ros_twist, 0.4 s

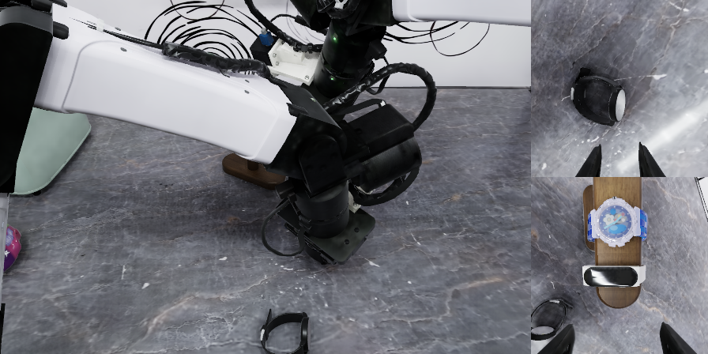R 354 -66 185, 47 13 -87, 80 -48 36, 70. L 211 -74 81, 38 -14 -92, -64 -76 -15, 32. Camera -198 -20 541, 76 5 -65, 5 -100 -2

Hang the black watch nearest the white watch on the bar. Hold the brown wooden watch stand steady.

right_twist: {linear: {x: 0.000, y: 0.000, z: 0.000}, angular: {x: 0.00, y: 0.00, z: 0.00}}
right_gripper: {position: 0.070}
left_twist: {linear: {x: 0.010, y: -0.024, z: 0.012}, angular: {x: 0.03, y: -0.02, z: -0.11}}
left_gripper: {position: 0.031}
